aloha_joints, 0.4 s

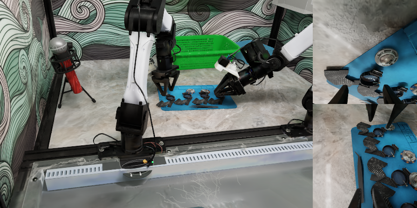R joints 38 79 25 12 -30 -24, 204 -41 65, 20 78 -59, 97 -25 0, 18. L joints -26 112 80 -63 9 -70, 289 132 43, -15 -10 -98, 70 -72 -3, 51. Camera -662 364 557, 84 -17 -51, -18 -98 2
[-0.457, 1.956, 1.391, -1.092, 0.159, -1.229, 0.54, 0.661, 1.374, 0.431, 0.206, -0.522, -0.417, 0.19]

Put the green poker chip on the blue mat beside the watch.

[-0.164, 1.787, 1.226, -1.038, 0.008, -0.478, 0.60, 0.329, 1.021, 0.391, -0.216, -0.681, -0.591, 0.18]
